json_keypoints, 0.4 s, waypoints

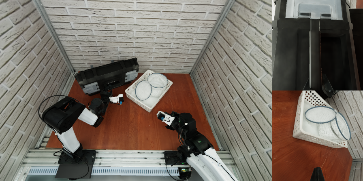R 217 -216 162, 83 31 -46, 56 -45 70, 0. L 395 147 191, 97 -20 10, 12 7 -99, 13. Camera -118 -12 816, 62 -2 -79, 0 -100 3
{"right": {"points": [117.7, -254.0, 217.3, 211.6, -212.0, 154.6, 222.7, -221.0, 168.5]}, "left": {"points": [277.8, 171.0, 178.4, 396.7, 148.1, 174.4, 392.7, 145.8, 207.4]}}

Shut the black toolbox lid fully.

{"right": {"points": [117.1, -253.9, 216.3, 211.1, -212.1, 153.7, 222.2, -221.2, 167.6]}, "left": {"points": [292.6, 179.5, 211.1, 409.8, 153.1, 202.4, 409.5, 152.9, 222.3]}}
